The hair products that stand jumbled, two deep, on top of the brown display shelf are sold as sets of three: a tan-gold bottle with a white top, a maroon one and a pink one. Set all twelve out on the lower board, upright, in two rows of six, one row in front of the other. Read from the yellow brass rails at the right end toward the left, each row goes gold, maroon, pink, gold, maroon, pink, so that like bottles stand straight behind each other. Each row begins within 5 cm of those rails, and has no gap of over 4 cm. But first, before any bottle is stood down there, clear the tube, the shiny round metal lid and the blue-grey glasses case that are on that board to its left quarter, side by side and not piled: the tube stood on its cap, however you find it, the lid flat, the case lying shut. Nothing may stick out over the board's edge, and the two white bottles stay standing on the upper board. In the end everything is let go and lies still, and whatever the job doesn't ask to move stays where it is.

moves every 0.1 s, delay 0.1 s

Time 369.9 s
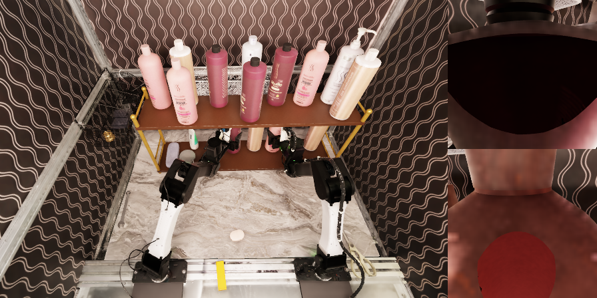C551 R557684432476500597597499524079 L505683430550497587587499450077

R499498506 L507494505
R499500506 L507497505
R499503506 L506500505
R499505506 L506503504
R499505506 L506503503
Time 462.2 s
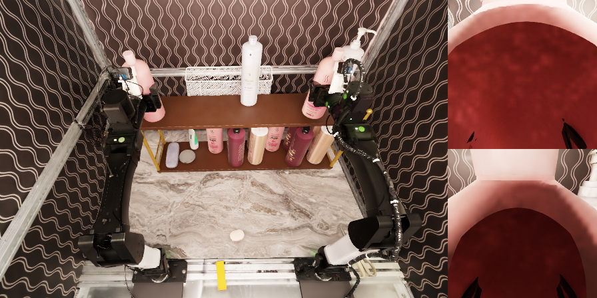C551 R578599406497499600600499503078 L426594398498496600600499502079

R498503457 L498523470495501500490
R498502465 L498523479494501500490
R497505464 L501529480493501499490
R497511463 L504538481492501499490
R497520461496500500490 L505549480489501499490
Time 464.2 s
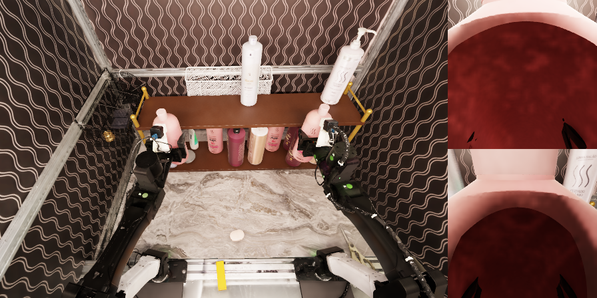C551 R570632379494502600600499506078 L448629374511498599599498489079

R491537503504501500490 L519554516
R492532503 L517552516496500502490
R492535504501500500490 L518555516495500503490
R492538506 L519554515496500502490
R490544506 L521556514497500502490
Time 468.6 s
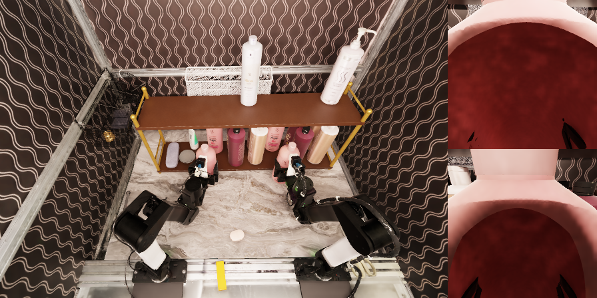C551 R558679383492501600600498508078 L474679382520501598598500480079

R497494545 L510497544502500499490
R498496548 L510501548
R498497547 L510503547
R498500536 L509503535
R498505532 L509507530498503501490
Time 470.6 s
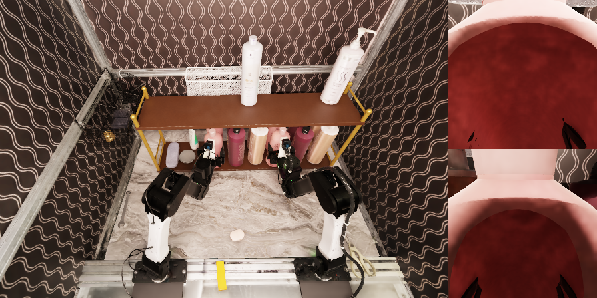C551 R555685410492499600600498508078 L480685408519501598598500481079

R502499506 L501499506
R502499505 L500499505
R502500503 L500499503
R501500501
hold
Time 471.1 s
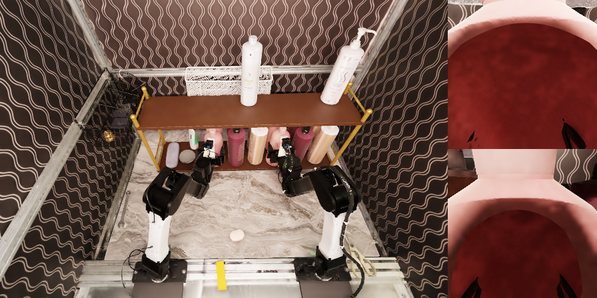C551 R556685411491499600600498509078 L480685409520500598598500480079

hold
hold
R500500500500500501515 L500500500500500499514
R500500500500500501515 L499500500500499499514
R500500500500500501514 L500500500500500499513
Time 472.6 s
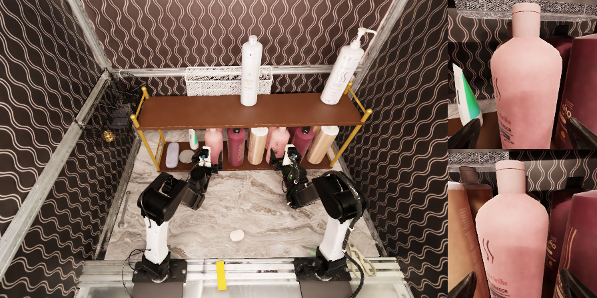C551 R558682397491493599600500509092 L477683395521494598598499479091

R493504464490496498500 L504502465490502504500
R492506468488495497500 L506505468488502505500
R492516473484495496500 L506514473486502506500
R491524477481495495500 L506523477483501508500
R491528481481496495500 L505528481483501509500
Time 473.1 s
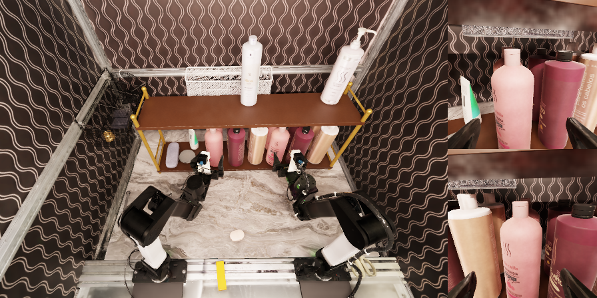C551 R558672384488490599599501513092 L479672383525491596597497475091

R491533485481496495500 L504530485483501509500
R492537488481496495500 L503532488484500509500
R493536489482497495500 L502533490485500509500
R493533490484497495500 L502532490485500508500
R493531490484497495500 L502530490486500508500
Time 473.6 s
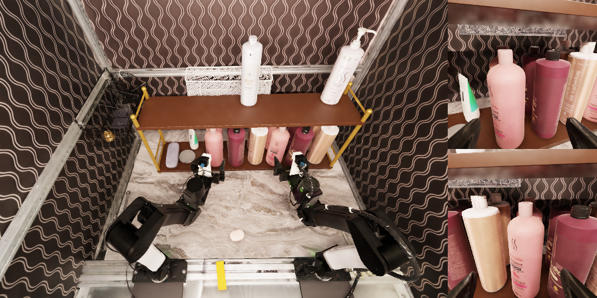C551 R556670378485495599599500515092 L480671377527496596596497473091

R493530491485497495500 L502527490487500508500
R494530490485497496500 L502527490487500508500
R494531492486497496500 L501529493487500508500
R494533495486497496500 L500530495488500508500
R494533498486498496500 L500532497488500508500
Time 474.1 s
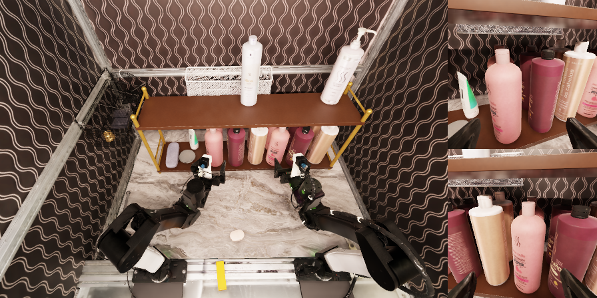C551 R556669375483497599599500517092 L481669374528499596596497472091

R494532498487498496500 L500531498489499508500
R495530498487498496500 L500530498489499507500
R495529498488498496500 L500529498490500507500
R496527498489498497500 L500527498490500507500
R497522499491499497500 L500524499492500506500
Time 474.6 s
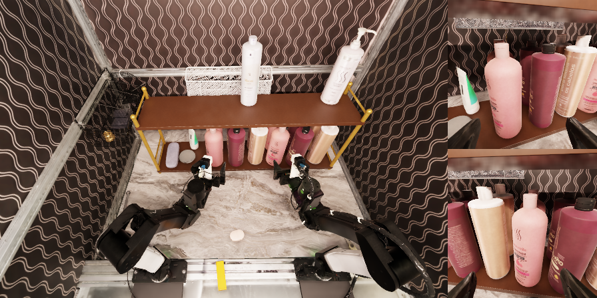C551 R555672375482502598598499518092 L481672374528503596596498472091

R498517499493499498500 L500518499493500505500
R499512499495500498500 L500513499495500503500
R500507500497500499500 L500509500497500502500
R500503500 L500503500
hold
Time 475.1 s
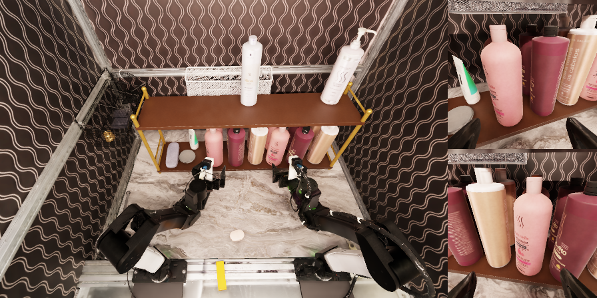C551 R555677375482510598598499519092 L481677374528510596596500472091

hold
hold
hold
hold
hold
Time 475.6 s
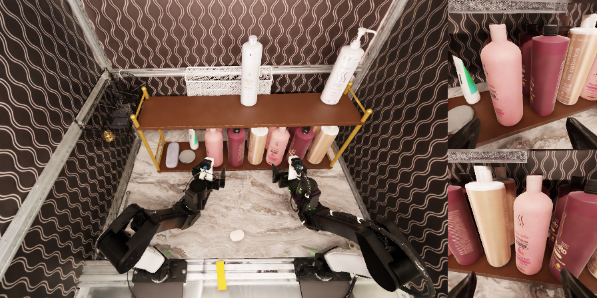C551 R555677375482510598598499519092 L481677374528510596596500472091

hold
hold
hold
hold
hold
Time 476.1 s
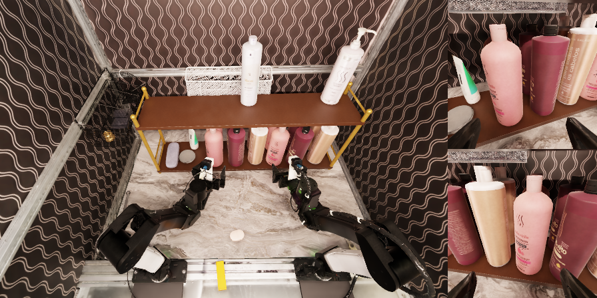C551 R555677375482510598598499519092 L481677374527511596596500472091

hold
hold
hold
hold
hold
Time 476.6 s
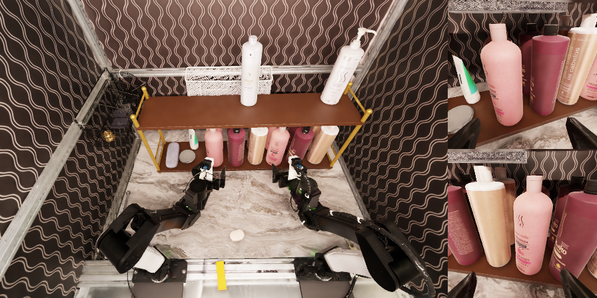C551 R555677375482510598598499519092 L481677374527511596596500472091

done
